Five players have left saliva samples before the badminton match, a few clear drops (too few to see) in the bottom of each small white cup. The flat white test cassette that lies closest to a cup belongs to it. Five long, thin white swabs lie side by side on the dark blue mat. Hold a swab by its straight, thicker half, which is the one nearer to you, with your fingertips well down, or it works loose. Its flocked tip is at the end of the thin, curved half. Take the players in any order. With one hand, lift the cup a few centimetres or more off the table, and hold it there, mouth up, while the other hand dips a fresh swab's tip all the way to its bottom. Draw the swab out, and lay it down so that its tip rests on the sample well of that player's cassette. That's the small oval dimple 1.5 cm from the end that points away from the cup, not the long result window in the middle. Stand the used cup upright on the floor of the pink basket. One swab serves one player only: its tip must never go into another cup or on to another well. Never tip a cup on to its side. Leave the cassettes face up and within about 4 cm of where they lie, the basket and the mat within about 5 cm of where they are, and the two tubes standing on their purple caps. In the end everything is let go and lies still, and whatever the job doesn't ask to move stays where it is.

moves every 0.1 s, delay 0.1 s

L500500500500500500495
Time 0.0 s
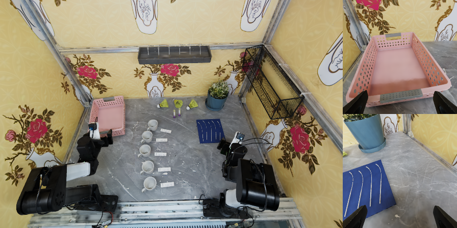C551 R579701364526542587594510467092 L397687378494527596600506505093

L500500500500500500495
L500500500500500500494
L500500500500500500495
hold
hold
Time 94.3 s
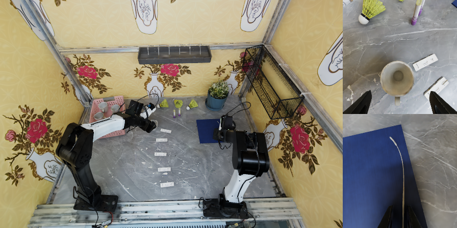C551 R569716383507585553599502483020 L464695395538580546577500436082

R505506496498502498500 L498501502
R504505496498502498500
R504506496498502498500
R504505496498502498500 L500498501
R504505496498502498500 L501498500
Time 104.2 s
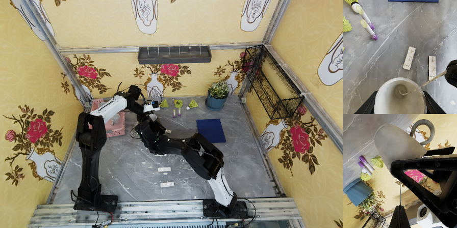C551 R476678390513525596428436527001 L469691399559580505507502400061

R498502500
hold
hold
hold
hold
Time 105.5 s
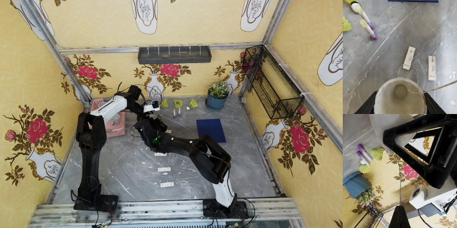C551 R480667387514526595427438528001 L469691399559580505507501400061

R535472478496499516500 L465469503496475507500
R540496472489497524500 L445454507497462510500
R535511476480500540500 L421449512498449510500
R527517480475503553500 L406454515498441509500
R518530487472509562500 L400475515498437507500
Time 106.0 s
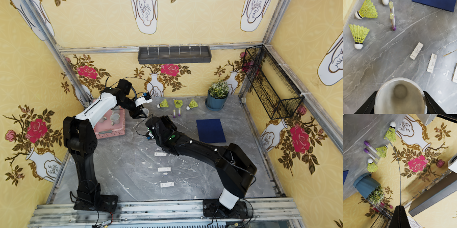C551 R492660380506537593445424534001 L454676401551583523540501408061

R515545487468514566500 L401493517498435505500
R515560486464520566500 L402507519501434502500
R514565485461525567500 L402508523506433500500
R512562484458532565500 L402511523511433499500
R510561484456536563500 L401511523514434499500
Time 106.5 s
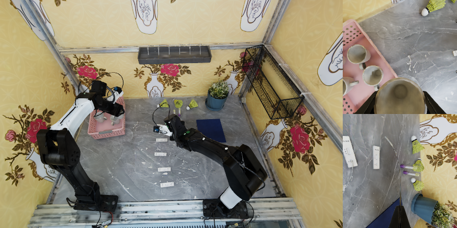C551 R502683377488568572517430569001 L418674402519586548592501462061

R508556489458538556500 L409516519515441499500
R510555490459537550500 L416520515514447499500
R508541497471528535500 L439520507510463501500
R506529502483519523500 L459517502505477503500
R500514501492509513500 L476506504504487504500
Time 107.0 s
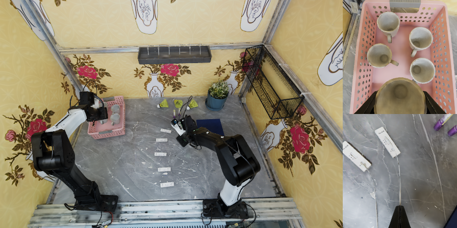C551 R510707374474586544575489565001 L390685402489583555598498521061

R498506499496503508500 L485500506504492504500
R498500499499501505500 L486498507504494504500
R498497500500500504500 L486499506503494504500
R499497499500499503500 L487500504502494504500
R500497499500499503500 L487501504502494504500
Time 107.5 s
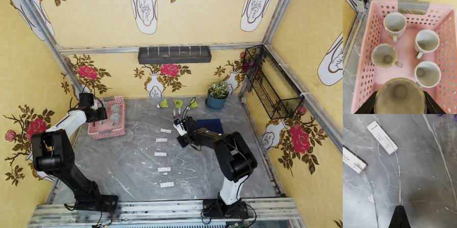C551 R510711374471586541579497561001 L388686403487581557597498526061

R500497499500499503500 L488501503501495504500
R499497499500499503500 L491502502501497503500
R500497500 L495503501
R500496501 L498504501
R500496501 L500504500
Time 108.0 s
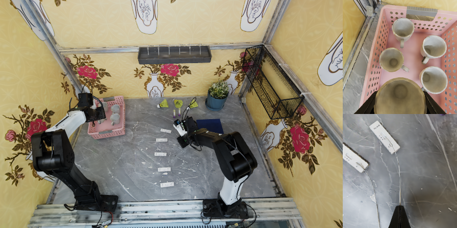C551 R509711373469586540578499562001 L385685404481579558595500530061

R500496501 L501504500
R500497501 L501504500
R500496501 L501504500
R500497501 L501503500
R500497501 L501502499
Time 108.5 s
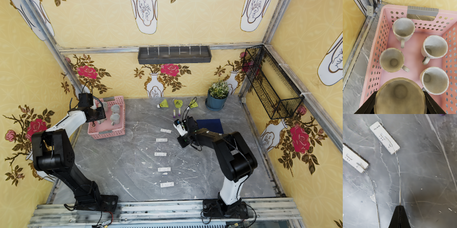C551 R509711374468586540578500562001 L385686404481579558595501530061

R500497500
R500497500
R500497500
hold
hold
